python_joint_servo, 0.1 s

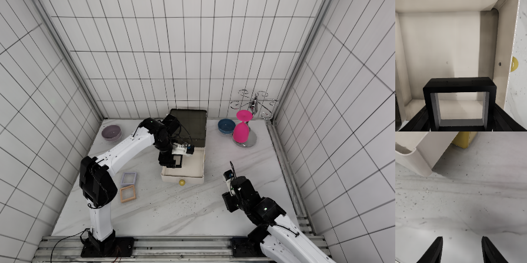R joints 35 38 30 -44 5 7, 181 -198 125, 55 27 -79, 44 -90 0, 50. L joints -35 113 108 -75 8 57, 324 47 175, 4 -22 -97, -100 6 -6, 69. Camera -127 -62 902, 65 0 -76, 0 -100 0
right.servo_j([0.605, 0.656, 0.517, -0.766, 0.094, 0.126])
right.gripper.move(0.050)
left.servo_j([-0.611, 1.977, 1.886, -1.312, 0.136, 0.999])
left.gripper.move(0.069)

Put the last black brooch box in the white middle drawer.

left.servo_j([-0.608, 2.004, 1.811, -1.228, 0.128, 1.003])
left.gripper.move(0.058)
